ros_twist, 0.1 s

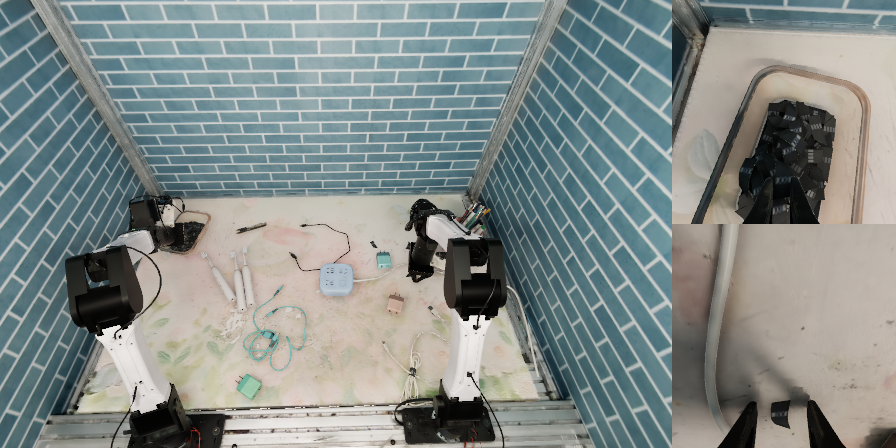R 394 -305 15, -1 0 -100, -98 20 1, 36. L 537 429 62, 69 3 -73, 5 -100 1, 13. Camera -133 -47 881, 65 -2 -76, -3 -100 0

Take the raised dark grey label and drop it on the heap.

right_twist: {linear: {x: 0.000, y: 0.000, z: 0.000}, angular: {x: 0.00, y: 0.00, z: 0.00}}
right_gripper: {position: 0.036}
left_twist: {linear: {x: 0.000, y: 0.000, z: 0.000}, angular: {x: 0.00, y: 0.00, z: 0.00}}
left_gripper: {position: 0.000}
